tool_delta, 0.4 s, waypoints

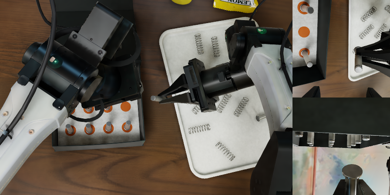R 115 737 185, -83 52 -18, 24 4 -97, 10. L 38 662 181, 46 88 12, 86 -48 16, 39. Camera 872, 10 96 24, 99 -11 0

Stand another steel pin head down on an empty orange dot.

R481498516501491507490 L490504535499495497501
